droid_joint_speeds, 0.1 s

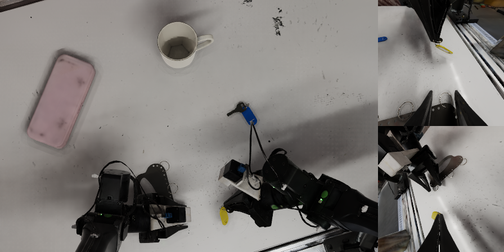R joints 42 79 23 8 -32 10, 166 -30 67, 6 79 -61, 73 -46 -51, 2. L joints -23 99 31 -10 56 73, 172 79 23, -22 -80 -56, -97 23 5, 39. Camera 189 55 1197, 14 -4 -99, -29 -96 0

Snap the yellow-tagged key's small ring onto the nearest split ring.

[0.00, 0.00, 0.00, 0.00, 0.00, 0.00, 1.00, 0.02, -0.01, 0.00, -0.04, 0.00, 0.03, 0.57]
